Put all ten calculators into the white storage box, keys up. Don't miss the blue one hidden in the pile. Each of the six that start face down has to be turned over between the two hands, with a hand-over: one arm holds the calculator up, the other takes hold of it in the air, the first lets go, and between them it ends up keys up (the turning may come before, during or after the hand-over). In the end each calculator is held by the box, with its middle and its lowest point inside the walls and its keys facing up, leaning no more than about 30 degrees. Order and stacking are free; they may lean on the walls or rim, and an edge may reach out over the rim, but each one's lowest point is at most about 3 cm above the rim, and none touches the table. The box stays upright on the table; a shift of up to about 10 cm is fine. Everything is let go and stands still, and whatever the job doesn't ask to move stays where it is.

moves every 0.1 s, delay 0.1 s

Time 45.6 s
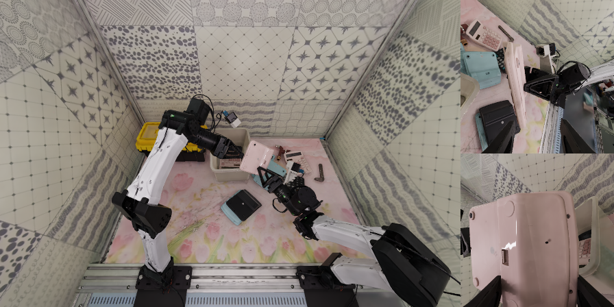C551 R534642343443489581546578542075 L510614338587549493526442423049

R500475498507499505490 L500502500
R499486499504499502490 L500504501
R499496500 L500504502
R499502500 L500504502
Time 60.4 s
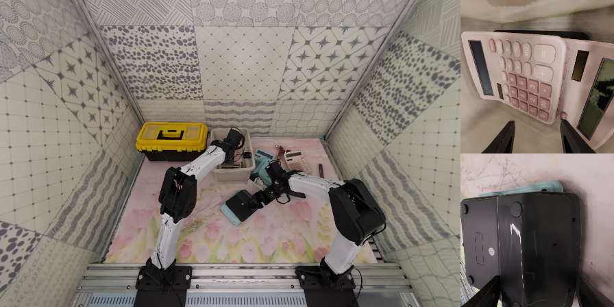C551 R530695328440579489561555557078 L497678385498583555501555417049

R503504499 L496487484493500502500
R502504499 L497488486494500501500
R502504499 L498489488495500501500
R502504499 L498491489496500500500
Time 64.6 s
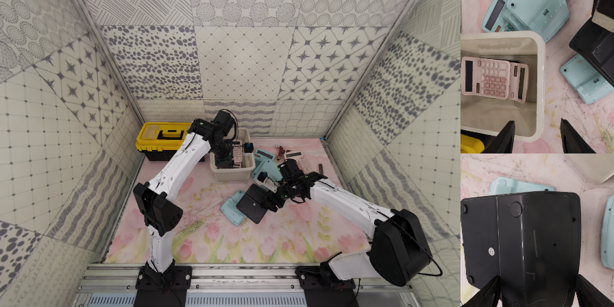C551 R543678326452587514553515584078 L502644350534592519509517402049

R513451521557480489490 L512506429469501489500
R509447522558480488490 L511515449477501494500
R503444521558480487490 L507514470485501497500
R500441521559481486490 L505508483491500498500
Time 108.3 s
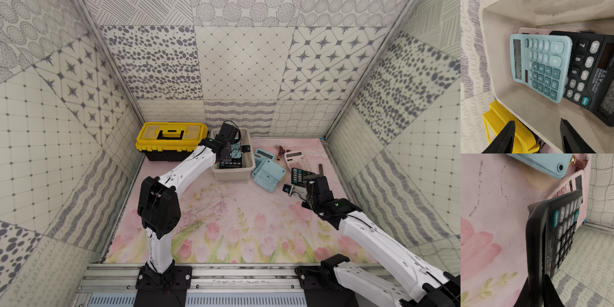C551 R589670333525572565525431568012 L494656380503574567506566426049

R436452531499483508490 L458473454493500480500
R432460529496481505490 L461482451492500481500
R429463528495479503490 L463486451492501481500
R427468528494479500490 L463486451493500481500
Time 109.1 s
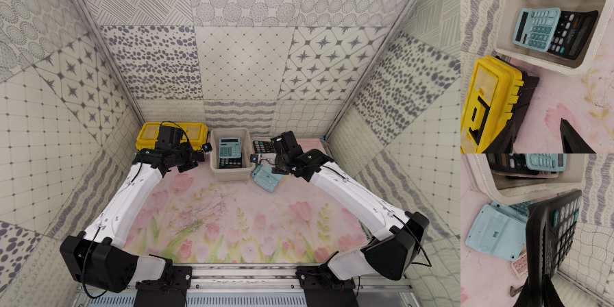C551 R546642358496574567506434575012 L462640354526574563537552423049

R425507525492484495490 L474490459497495486500
R430518524493486496490 L481493469498496489500
R435524525494488497490 L486497475498497492500
R454528518495491498490 L494500482498499494500
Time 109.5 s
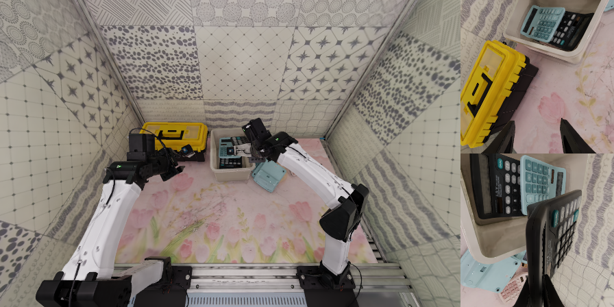C551 R523644370491578562493437578012 L451635344529570566549548427049

R468526514496494500490 L500502487498500496500
R482516504497495500490 L503504489497501497500
R486503501499496502490 L502503490498501498500
R488496499500496502490 L502503490498501498500
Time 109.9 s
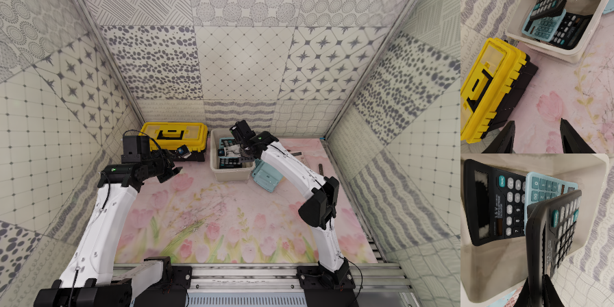C551 R516653375492581558490441580012 L450634343530569566551547428049

R488495498500496502490 L502502491
R488497498500496502490 L501502492
R489500498500496502490 L500501495
R490502498499496501490 L500501497
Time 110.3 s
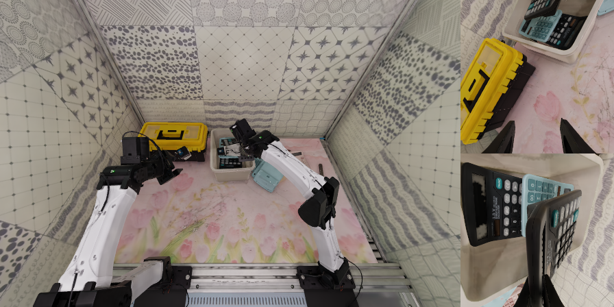C551 R515652375490580559490440580012 L451634341531569565551545427049

R491502498499497501490
R493501499
R497501499
hold
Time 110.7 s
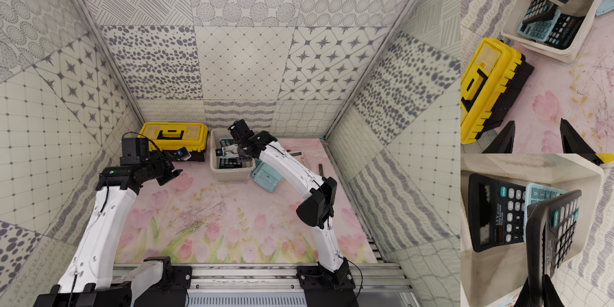C551 R513653374488581558488441580012 L451635341532570564551545427049

R501498500
R501498500
R501498500
hold
hold
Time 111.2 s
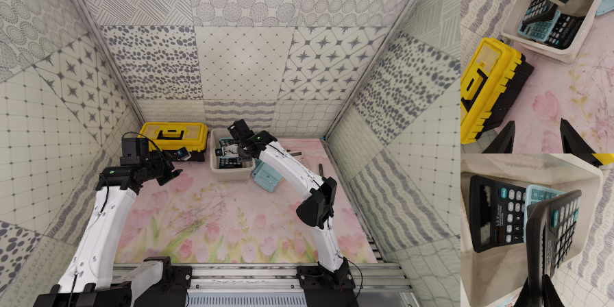C551 R513652374488581558488441580012 L451635340532570564551545427049

hold
R497507506503500500490
R493513512506500499490
R492526513506500498490
R492534511505500497490
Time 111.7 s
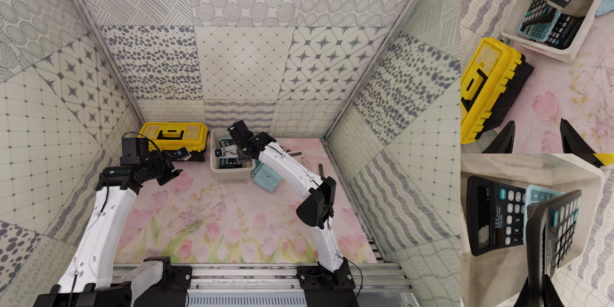C551 R512654375487580558488440579012 L451635340532570564551545427049

R495534506503500497490
R498529502502500498490
R500517503
R500506503
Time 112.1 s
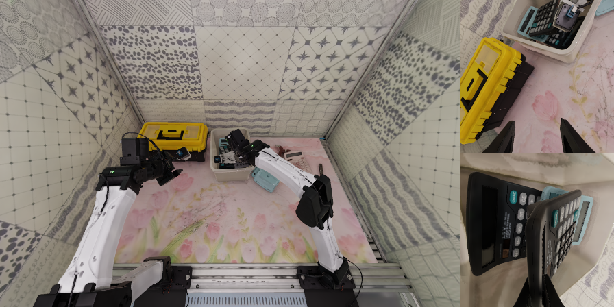C551 R511665376490581558485441579012 L451635340532570564551545427049

R501502501501500500538
R502501500501500499538
R502502500501500499527
R502502499
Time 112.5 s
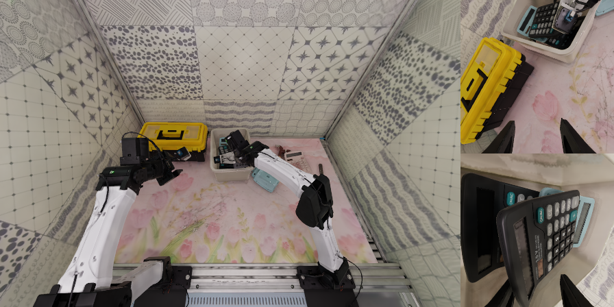C551 R510666377489579560485439578048 L451635340532570564551545427049

R503503499
R503501499
R503499499
R503498498500501499500
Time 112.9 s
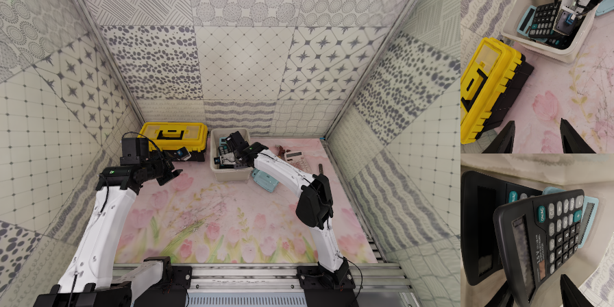C551 R511667377490580560485439578049 L451635340532570564551545427049

R504491493
R505484488499501499500
R507476482498500498500
R508470479497500498500
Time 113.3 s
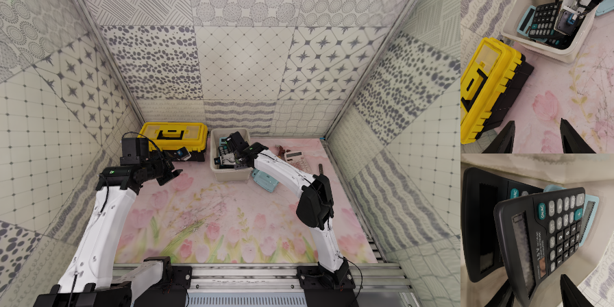C551 R511666376491580560484439578049 L451635340532570564551545427049

R507461482497501499500
R506454487
R503455493499501502500
R501466496500501502500
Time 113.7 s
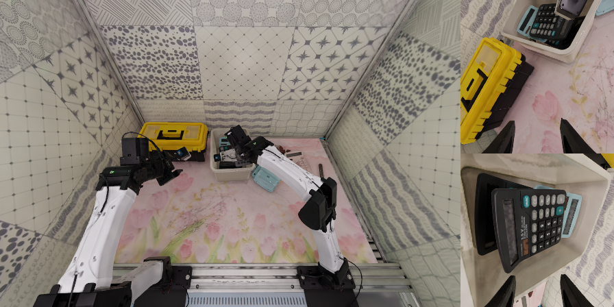C551 R511652373490578561484438577049 L451635340532570564551545427049

R501492495497501499500
R501511495494501497500
R501521496493501496500
R499521497494501497500
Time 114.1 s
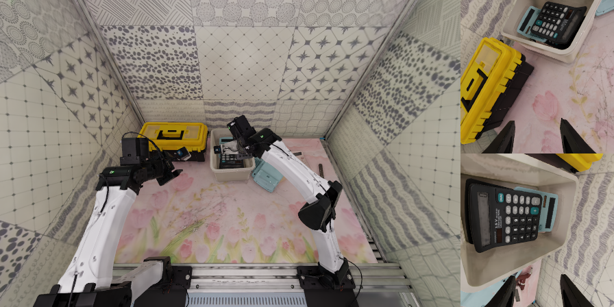C551 R512642372487576564486434574049 L451635340532570564551545427049

R499517498495501498500
R499515498496501498500
R498513498496501498500
R499508499
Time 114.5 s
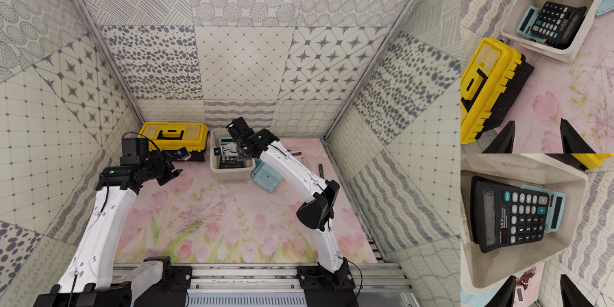C551 R512646372490578561485438577049 L451635340532570564551545427049

R499502499
R501498499
R500497500
R500496500
